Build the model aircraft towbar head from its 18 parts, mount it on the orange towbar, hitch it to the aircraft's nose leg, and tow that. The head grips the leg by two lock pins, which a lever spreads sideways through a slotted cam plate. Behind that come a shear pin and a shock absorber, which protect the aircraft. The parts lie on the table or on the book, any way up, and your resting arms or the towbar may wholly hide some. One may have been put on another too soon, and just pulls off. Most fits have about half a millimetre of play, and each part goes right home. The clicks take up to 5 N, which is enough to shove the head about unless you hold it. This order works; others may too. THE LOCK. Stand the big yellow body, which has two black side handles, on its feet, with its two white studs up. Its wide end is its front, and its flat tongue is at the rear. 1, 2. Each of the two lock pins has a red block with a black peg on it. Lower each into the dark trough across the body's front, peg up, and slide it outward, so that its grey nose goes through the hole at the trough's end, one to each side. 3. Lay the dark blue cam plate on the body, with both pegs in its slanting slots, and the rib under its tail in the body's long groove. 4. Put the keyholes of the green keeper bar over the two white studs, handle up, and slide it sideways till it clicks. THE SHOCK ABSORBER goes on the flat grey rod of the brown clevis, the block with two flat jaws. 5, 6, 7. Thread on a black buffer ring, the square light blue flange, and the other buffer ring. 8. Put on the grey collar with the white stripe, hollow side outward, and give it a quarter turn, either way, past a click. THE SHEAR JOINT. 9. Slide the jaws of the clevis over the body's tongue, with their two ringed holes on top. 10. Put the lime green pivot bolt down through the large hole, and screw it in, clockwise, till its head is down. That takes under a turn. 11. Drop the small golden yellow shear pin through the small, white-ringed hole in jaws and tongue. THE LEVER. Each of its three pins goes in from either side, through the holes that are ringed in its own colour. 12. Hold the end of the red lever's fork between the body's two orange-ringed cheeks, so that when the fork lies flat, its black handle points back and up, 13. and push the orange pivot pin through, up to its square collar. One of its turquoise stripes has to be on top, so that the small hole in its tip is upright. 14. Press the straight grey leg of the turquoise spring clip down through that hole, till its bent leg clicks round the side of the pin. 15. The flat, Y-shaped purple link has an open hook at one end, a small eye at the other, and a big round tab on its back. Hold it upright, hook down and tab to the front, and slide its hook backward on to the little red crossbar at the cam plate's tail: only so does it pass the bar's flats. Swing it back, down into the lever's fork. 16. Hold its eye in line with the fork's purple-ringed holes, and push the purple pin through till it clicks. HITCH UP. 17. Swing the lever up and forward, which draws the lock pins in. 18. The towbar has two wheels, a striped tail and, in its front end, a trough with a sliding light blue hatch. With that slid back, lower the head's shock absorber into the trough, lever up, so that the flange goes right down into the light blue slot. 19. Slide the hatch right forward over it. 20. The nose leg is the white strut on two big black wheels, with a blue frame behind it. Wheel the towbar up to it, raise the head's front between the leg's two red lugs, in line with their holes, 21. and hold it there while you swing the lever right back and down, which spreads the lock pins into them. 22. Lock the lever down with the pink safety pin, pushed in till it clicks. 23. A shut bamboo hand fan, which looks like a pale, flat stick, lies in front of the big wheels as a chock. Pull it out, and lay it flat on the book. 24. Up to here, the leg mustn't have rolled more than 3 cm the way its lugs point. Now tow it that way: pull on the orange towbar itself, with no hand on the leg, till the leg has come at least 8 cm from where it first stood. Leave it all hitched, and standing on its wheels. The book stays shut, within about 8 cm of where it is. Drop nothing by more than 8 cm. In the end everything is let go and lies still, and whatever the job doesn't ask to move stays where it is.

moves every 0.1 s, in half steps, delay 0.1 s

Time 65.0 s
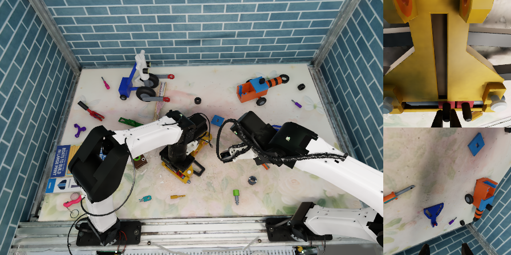C559 R545660336510581557464449578032 L481694323489598486578500438008

hold
L491500505
L484500512500500502492
L484500512
L480500515
L479500517
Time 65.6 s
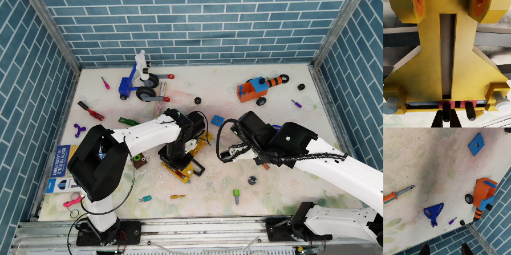C559 R545660336510581557464449578032 L480694324491598484579497438008

L475498519
L475498521503502505493
L471500522503502506492
L468500526505500509492
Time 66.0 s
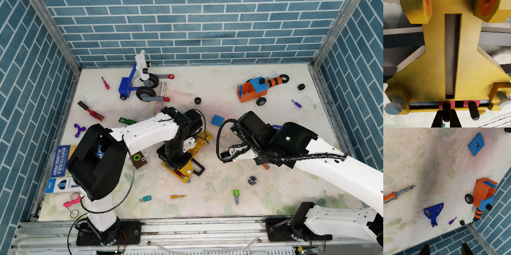C559 R545660336510581557464449578032 L480694324493598482578494438008

L468500526507500511492
L471502522507500511492
L478502515507500511492
L482500512507500509492
